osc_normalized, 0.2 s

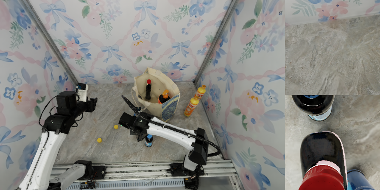R 205 -24 200, 38 -1 -93, 7 -100 4, 73. L 328 254 344, 84 -15 -52, -18 -98 -1, 56. Camera -90 -32 918, 61 -1 -80, -3 -100 -1

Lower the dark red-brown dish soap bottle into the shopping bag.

[0.038, 0.001, -0.111, -0.006, 0.009, 0.000, -0.61, 0.000, 0.000, 0.000, 0.000, 0.000, 0.000, -0.21]
